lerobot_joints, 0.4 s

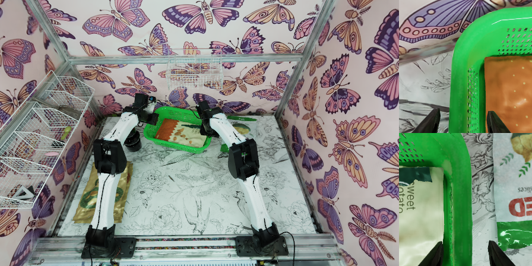R joints 24 140 133 -66 16 37, 516 -130 98, 36 -13 -92, -27 -96 3, 50. L joints -8 147 137 -43 1 10, 633 210 101, 60 -10 -79, -29 -95 -9, 49. Camera -124 -62 888, 63 0 -77, -1 -100 -1
{"right_j1.pos": 24.0, "right_j2.pos": 140.0, "right_j3.pos": 132.5, "right_j4.pos": -65.7, "right_j5.pos": 16.3, "right_j6.pos": 36.9, "right_grip.pos": 53, "left_j1.pos": -8.5, "left_j2.pos": 146.9, "left_j3.pos": 136.9, "left_j4.pos": -42.8, "left_j5.pos": 0.5, "left_j6.pos": 10.3, "left_grip.pos": 52}

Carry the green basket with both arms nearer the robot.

{"right_j1.pos": 23.9, "right_j2.pos": 141.0, "right_j3.pos": 132.3, "right_j4.pos": -62.9, "right_j5.pos": 16.4, "right_j6.pos": 36.7, "right_grip.pos": 53, "left_j1.pos": -8.4, "left_j2.pos": 147.1, "left_j3.pos": 135.2, "left_j4.pos": -39.4, "left_j5.pos": 0.1, "left_j6.pos": 10.1, "left_grip.pos": 53}
